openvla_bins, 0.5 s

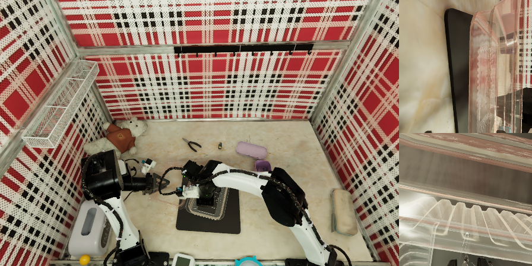R 19 289 896, -7 65 75, 8 -75 66, 17. L -152 226 940, 92 11 39, 38 -53 -76, 48. Camera 899, -3 -66 -75

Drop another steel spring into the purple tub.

128 135 135 127 128 127 47 128 128 128 128 128 128 129
